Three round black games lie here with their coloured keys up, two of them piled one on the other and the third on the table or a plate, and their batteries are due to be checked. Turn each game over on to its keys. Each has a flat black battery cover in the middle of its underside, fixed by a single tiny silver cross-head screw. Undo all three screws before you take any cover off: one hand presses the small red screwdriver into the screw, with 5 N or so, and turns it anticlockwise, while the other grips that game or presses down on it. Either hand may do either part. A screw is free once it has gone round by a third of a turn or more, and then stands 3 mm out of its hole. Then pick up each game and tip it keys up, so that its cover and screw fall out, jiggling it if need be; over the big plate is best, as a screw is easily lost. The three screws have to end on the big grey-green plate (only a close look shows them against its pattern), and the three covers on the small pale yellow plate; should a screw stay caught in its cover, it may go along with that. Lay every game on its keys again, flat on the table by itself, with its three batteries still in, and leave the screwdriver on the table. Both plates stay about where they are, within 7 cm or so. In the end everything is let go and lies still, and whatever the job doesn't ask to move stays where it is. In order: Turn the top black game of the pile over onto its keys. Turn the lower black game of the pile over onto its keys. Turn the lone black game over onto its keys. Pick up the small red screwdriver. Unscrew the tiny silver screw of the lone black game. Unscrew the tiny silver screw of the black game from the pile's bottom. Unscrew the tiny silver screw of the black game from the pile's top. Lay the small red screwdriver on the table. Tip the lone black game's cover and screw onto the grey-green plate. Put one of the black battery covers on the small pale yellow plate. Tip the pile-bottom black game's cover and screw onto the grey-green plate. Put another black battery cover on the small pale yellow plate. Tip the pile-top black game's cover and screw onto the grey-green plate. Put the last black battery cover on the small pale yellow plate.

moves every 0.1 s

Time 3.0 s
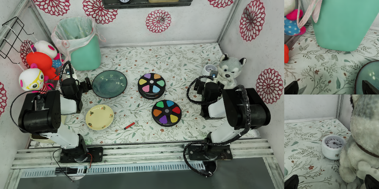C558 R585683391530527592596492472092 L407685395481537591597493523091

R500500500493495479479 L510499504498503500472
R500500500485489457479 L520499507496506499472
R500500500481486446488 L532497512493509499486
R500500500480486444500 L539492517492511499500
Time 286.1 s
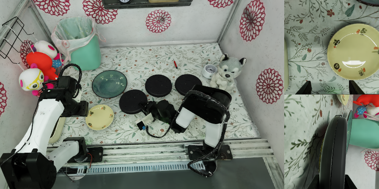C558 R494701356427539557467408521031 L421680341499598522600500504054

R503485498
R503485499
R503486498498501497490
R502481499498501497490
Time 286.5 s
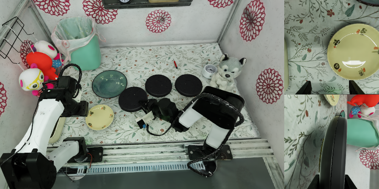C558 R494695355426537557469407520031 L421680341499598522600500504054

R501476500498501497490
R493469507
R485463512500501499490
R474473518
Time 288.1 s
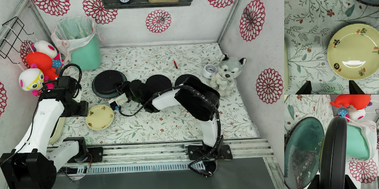C558 R461683376425530559473405515031 L421680341499598522600500504054

R474492518502503504490
R473491519503503505490
R476493516502503504490
R480496512501502503490
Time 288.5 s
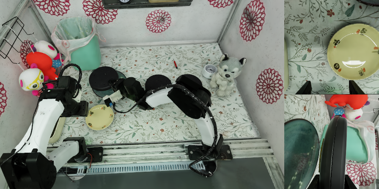C558 R454682381424526560477404513031 L421680341499598522600500504054

R485497509501502502490
R487497508500502502490
R488497507
R487497507
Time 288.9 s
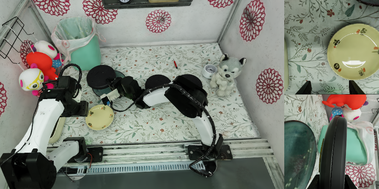C558 R451681383424525560478403512031 L421680341499598522600500504054

R488499507500503501490
R488501507
R489502507
R491501506481506515490
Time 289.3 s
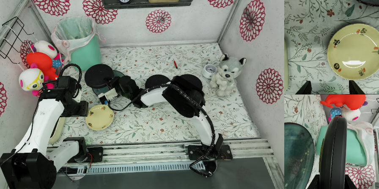C558 R448681384424524561480403513031 L421680341499598522600500504054

R494500505462510530490
R496500504447514541490
R496499503440515547490
R496499503436516550490
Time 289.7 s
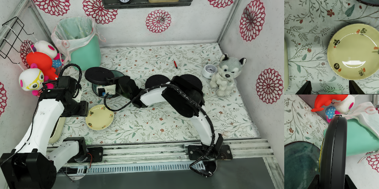C558 R447679383423524559517418555031 L421680341499598522600500504054

R496499503434517552490
R496499504433517553490
R496499504432517553490
R496499503432517554490
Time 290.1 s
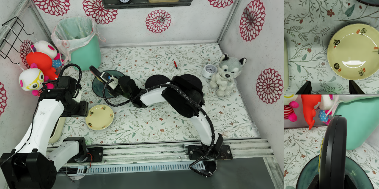C558 R446676384422523558552473581031 L421680341499598522600500504054

R496499503432517554490
R496499504451513539490
R496499503470509524490
R496499503485505513490
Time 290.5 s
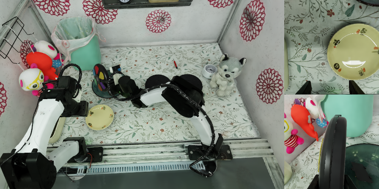C558 R447674385421521558561539569031 L421680341499598522600500504054

R496499503492503507490
R496499503496503504490
R496499504498502502490
R497499503
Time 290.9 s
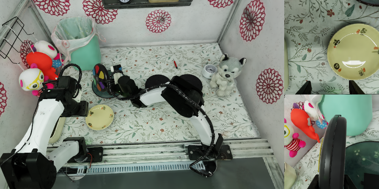C558 R447674386421520558560546565031 L421680341499598522600500504054

R498499502
hold
hold
R500502500
